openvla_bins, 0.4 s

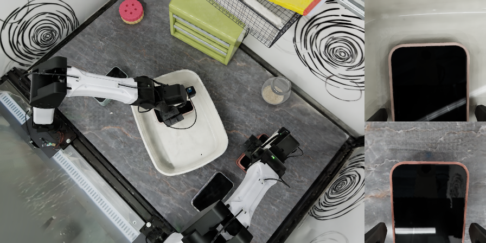R 280 113 857, 22 -1 98, 74 66 -16, 93. L -33 -51 924, 31 11 94, 39 89 -23, 93. Camera 902, 0 -24 -97

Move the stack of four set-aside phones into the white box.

127 126 119 129 129 129 255 128 126 118 127 129 128 254
